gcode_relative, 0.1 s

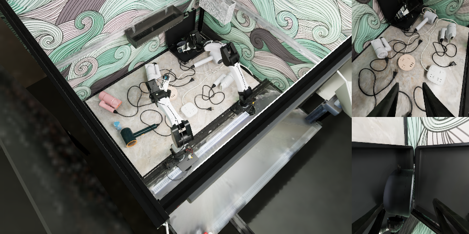R 651 -309 84, 81 -1 -59, 59 -1 81, 89. L 321 140 231, 35 -65 -68, -88 -47 0, 44. Camera -303 601 1401, 34 -30 -89, -64 -77 1

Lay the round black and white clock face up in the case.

T1 G91 G1 X-3.4 Y-0.5 Z4.0 A0.0 B-0.3 C-0.1 S90.3
T2 G91 G1 X0.0 Y0.0 Z0.0 A0.0 B0.0 C0.0 S44.3
